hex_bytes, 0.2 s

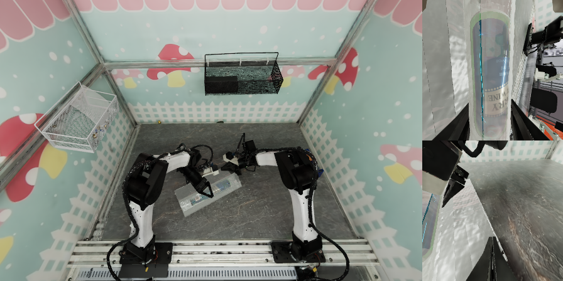R 67 782 439, -90 42 -8, -7 3 100, 0. L -12 756 292, 62 64 -46, 31 -73 -61, 55. Camera 796, 0 77 63, 100 0 0

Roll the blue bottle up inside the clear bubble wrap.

7FF7FB7FD7F27F280DFFF7D981B80981E7FB8138E2
